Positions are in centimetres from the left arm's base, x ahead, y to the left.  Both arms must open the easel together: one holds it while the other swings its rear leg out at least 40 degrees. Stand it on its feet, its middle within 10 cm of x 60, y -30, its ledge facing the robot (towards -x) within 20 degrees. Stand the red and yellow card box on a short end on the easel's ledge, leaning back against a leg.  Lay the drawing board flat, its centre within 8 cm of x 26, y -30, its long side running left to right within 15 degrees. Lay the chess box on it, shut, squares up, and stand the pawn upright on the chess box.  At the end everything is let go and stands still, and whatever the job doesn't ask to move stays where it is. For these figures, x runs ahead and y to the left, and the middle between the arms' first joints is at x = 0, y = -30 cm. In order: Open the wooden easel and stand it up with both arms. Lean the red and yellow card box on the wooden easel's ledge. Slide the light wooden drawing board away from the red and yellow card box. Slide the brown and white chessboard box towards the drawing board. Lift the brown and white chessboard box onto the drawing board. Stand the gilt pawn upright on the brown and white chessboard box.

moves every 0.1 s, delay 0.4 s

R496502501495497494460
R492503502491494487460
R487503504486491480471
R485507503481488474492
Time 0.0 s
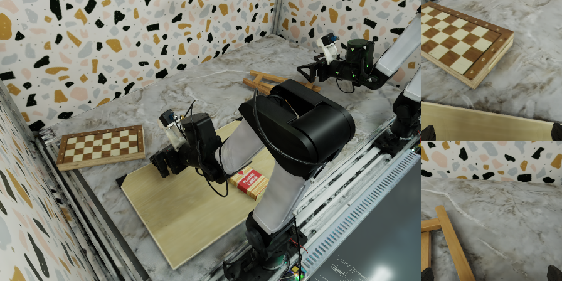C544 R585633490437524574575495566095 L469642390435548559568503574096

R488522498476486468500
R492533492472485464500
R495537488471485462500
R497538486470485462500
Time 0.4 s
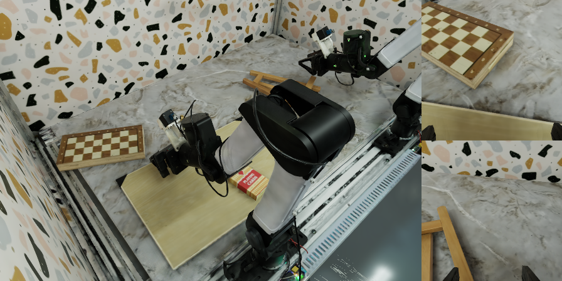C544 R581628494436535569571491570049 L469642390435548559568503574096

R498534484470484463500
R500529482471484463500
R501525480472485465500
R503522478473485467500
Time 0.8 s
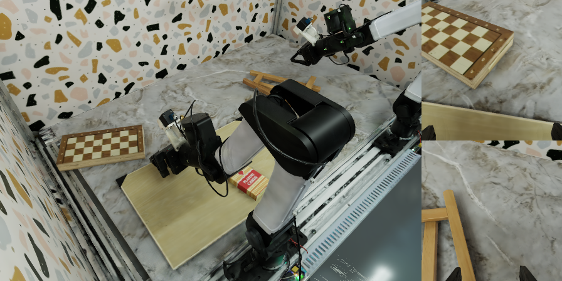C544 R574631497444566550558487581049 L469642390435548559568503574096

R507519477477487471500
R511517478480489475500
R514512478485493482500
R514509482490495487500
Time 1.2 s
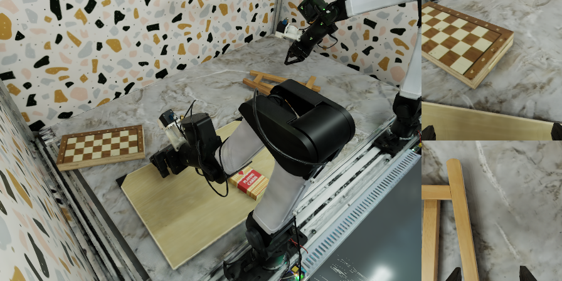C544 R569635498463589526543491590049 L469642390435548559568503574096

R512506486493497492500
R508504490496498494500
R505502493497498496500
R503502495498498496500
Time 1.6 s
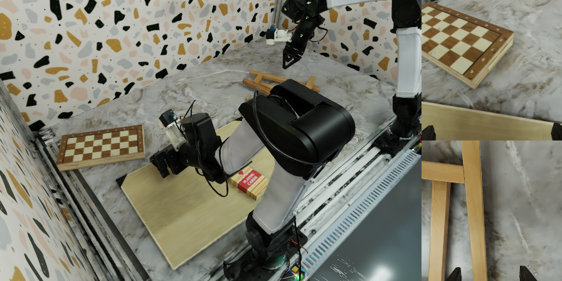C544 R570638495477597511536498593049 L469642390435548559568503574096

R502502496498498497500
R501502497
R502502498
hold
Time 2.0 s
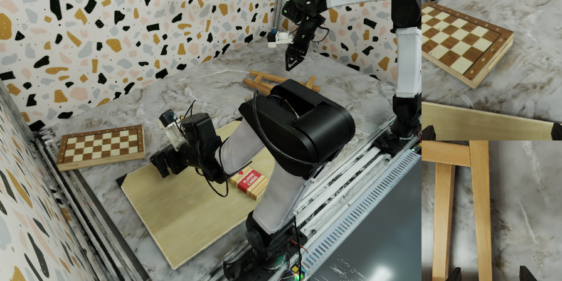C544 R572639493480598508534499594049 L469642390435548559568503574096

hold
hold
hold
R497512501
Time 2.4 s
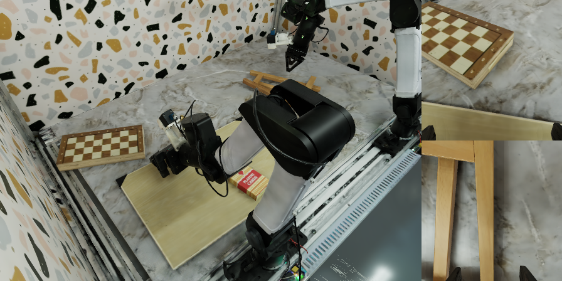C544 R572639493482598507533499594049 L469642390435548559568503574096

R495523501
R494534500
R494541499
R493540500
R492537502
R493524503502501502500
R496513502502501502500
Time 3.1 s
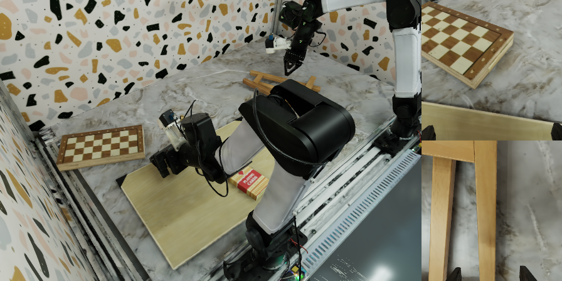C544 R571647492483598506532500595049 L469642390435548559568503574096

R498505502501502502500
R499503500
R501503499
R502504498
